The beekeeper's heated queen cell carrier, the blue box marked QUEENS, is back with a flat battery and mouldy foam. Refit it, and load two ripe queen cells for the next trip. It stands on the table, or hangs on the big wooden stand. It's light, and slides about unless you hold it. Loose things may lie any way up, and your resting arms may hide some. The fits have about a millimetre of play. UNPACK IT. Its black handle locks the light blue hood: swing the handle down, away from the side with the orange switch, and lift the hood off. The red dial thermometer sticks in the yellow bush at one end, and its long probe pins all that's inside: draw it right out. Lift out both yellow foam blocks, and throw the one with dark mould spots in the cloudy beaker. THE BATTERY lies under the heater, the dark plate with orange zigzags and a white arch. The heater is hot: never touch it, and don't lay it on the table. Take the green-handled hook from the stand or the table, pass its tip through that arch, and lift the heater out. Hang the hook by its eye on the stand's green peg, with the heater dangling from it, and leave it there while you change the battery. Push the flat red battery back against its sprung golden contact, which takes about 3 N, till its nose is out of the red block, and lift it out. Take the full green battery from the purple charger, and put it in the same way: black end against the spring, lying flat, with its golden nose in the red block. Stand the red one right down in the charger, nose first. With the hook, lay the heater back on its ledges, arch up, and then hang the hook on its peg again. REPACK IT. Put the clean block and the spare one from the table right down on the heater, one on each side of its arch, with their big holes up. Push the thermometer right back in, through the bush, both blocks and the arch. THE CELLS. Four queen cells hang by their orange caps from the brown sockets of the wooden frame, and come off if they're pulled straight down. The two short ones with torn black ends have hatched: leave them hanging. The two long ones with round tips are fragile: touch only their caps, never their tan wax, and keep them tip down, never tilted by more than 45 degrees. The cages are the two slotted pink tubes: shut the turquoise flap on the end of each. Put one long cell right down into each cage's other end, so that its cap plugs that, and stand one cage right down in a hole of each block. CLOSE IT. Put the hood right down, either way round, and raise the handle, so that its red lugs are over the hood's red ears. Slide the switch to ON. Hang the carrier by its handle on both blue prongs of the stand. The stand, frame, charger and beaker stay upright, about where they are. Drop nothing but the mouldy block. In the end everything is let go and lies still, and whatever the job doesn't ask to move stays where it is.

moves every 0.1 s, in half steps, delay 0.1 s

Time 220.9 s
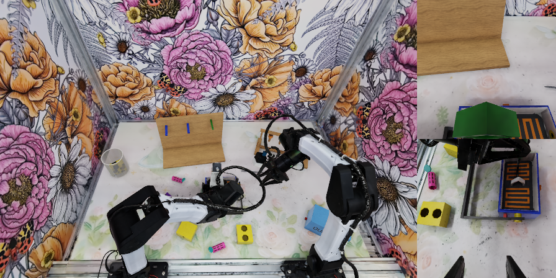C550 R547691351434572478487518597039 L504698361496547588600501504016

L514408520501504494490
L516426553504500493490
L507460572502496496490
L497490583
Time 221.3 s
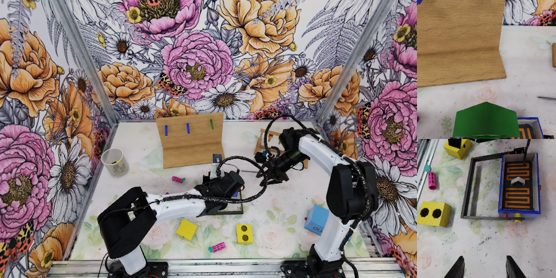C550 R547691351434572478487518597039 L505688365497546589600499504016

L499510589496496503490
L505510589497496501490
L513498596500496496490
L517488571503498495490
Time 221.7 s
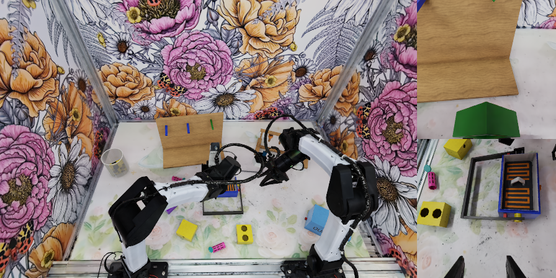C550 R547691351434572478487518597039 L502690379491549587600503509016

L515488570503498495490
L515492570503498495490
L513494578503496495490
L507498572
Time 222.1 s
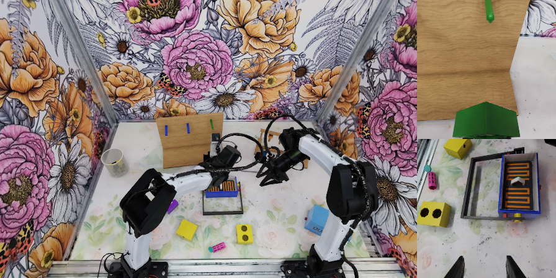C550 R547691351434572478487518597039 L503690390489548587599502512016

L506496547
L508494538502500496490
L507492535
L508494538
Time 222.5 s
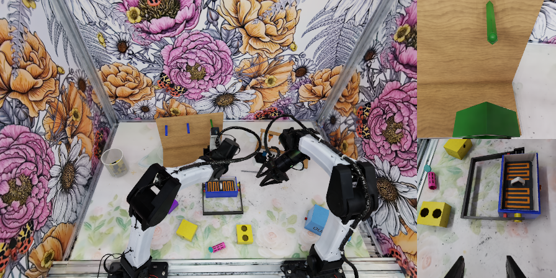C550 R547691351434572478487518597039 L503690397487548587599501514016

L503496535502498496490
L503496530
L506494528
L506494528
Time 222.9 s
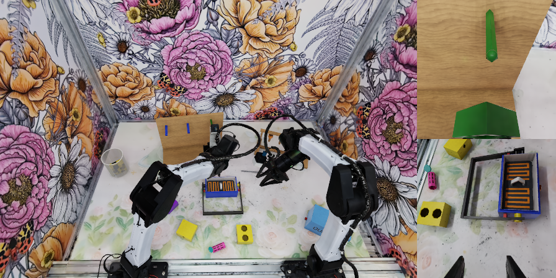C550 R547691351434572478487518597039 L502690401486547587599501515016

L504494529502500496490
L504496524
L505498518
L507498512
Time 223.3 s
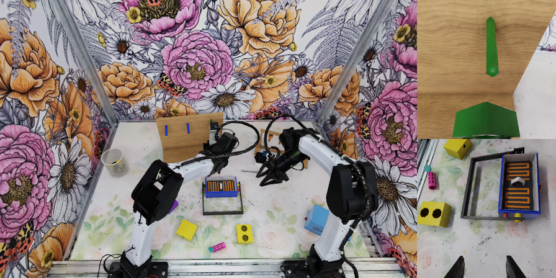C550 R547691351434572478487518597039 L502690403486547587599500516016

L508496511
L508496511
L506496510
L504498506
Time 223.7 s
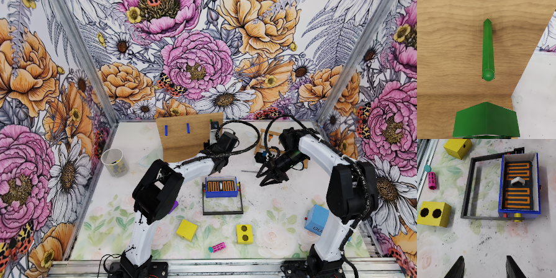C550 R547691351434572478487518597039 L503690404487547587599499515016

hold
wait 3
L496500507
L495500515496500503490
L495500515
